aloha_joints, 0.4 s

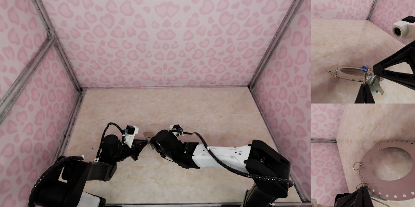R joints 59 99 58 4 18 91, 289 74 129, 66 49 -57, -33 -50 -80, 1. L joints -16 83 14 49 39 -9, 285 114 108, 53 -80 -28, -71 -60 36, 2. Camera -123 56 879, 64 1 -77, -1 -100 -1
[-0.275, 1.454, 0.245, 0.855, 0.678, -0.153, 0.02, 1.028, 1.728, 1.010, 0.074, 0.320, 1.592, 0.02]

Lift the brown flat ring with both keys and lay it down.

[-0.339, 1.637, 0.334, 1.145, 0.605, -0.268, 0.00, 0.923, 1.685, 1.048, 0.023, 0.219, 1.646, 0.00]
